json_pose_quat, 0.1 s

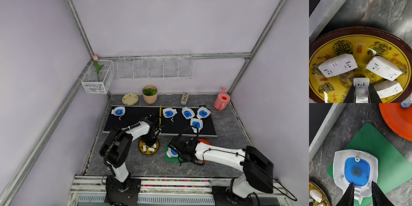R 208 -30 69, 40 2 -92, -67 -68 -31, 25. L 251 183 32, -3 1 -100, -67 -74 1, 18. Camera -100 89 894, 64 8 -76, 9 -100 -3
{"right": {"position": [0.208, -0.030, 0.069], "rotation": [0.094, -0.897, 0.392, -0.183], "gripper": 0.025}, "left": {"position": [0.251, 0.183, 0.032], "rotation": [0.001, -0.932, 0.362, 0.015], "gripper": 0.018}}

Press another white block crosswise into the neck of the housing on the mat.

{"right": {"position": [0.219, -0.032, 0.080], "rotation": [0.107, -0.949, 0.227, -0.190], "gripper": 0.021}, "left": {"position": [0.254, 0.182, 0.078], "rotation": [0.002, -0.932, 0.361, 0.005], "gripper": 0.000}}
